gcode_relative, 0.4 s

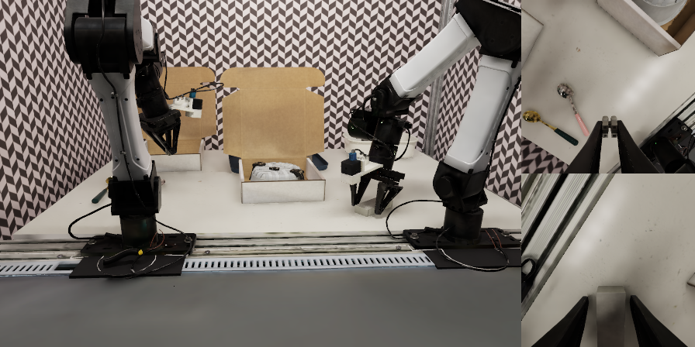R 134 -164 20, -18 26 -95, 81 58 0, 54. L 227 285 132, 19 -21 -96, -76 -64 -1, 17. Camera -633 101 340, 95 -3 -30, -4 -100 0

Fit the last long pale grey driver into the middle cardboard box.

T1 G91 G1 X0.0 Y0.0 Z0.0 A0.0 B0.0 C0.0 S0.0
T2 G91 G1 X0.0 Y0.0 Z0.0 A0.0 B0.0 C0.0 S0.0
